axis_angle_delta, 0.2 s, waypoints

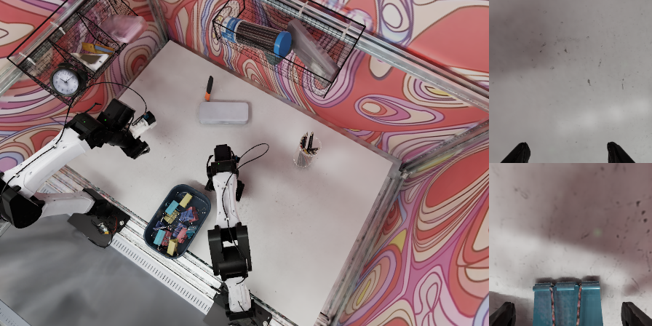R 296 -40 27, -9 4 -100, 21 -98 -6, 78. L 265 279 137, 27 -8 -96, -26 -97 1, 56. Camera 156 -215 1037, 26 16 -95, 53 -85 0

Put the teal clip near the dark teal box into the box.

right position: -0.4 -0.2 -0.5; rotation: -0.05 0.57 -0.82 1.2; gripper: 8.0
left position: 0.0 0.0 0.0; rotation: -0.87 -0.49 0.08 0.1; gripper: 5.7
